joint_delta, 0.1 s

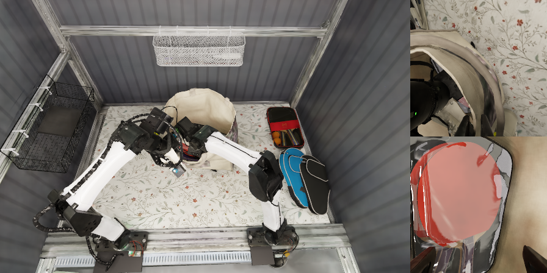R joints 46 113 100 -50 29 -37, 387 -14 163, 61 -5 -79, 76 -22 61, 91. L joints -39 86 99 -76 11 107, 241 69 279, 22 -42 -88, -47 75 -47, 10. Camera -161 -16 970, 57 -3 -82, -3 -100 1

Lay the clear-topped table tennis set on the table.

R500501494487496502501 L501508507500500494490
